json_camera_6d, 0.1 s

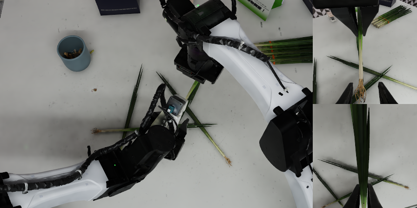R 103 -67 834, 8 33 94, 85 47 -24, 8. L 49 35 812, 49 -49 72, 83 51 -22, 40. Camera 876, -6 -35 -93
{"right": {"position": [0.103, -0.067, 0.834], "rotation": [0.524, -0.818, 0.237, 0.848, 0.474, -0.239], "gripper": 0.008}, "left": {"position": [0.049, 0.035, 0.812], "rotation": [0.259, -0.706, -0.659, 0.830, 0.512, -0.222], "gripper": 0.040}}

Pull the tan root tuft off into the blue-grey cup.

{"right": {"position": [0.106, -0.067, 0.831], "rotation": [0.523, -0.820, 0.230, 0.847, 0.473, -0.242], "gripper": 0.006}, "left": {"position": [0.049, 0.024, 0.803], "rotation": [0.216, -0.694, -0.686, 0.843, 0.487, -0.227], "gripper": 0.040}}
